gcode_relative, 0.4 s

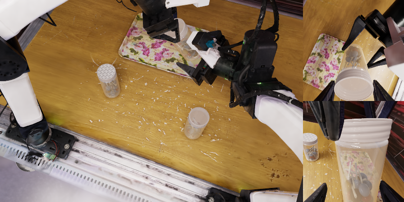R 310 -39 194, 35 88 -31, 91 -24 34, 85. L 303 10 271, 21 -45 -87, -92 -39 -2, 55. Camera -97 -81 735, 40 15 -91, 34 -94 0

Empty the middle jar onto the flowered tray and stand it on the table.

T1 G91 G1 X2.2 Y4.4 Z-1.6 A0.0 B0.0 C0.0 S84.3
T2 G91 G1 X0.4 Y-0.6 Z2.5 A-0.3 B-0.2 C0.0 S14.2
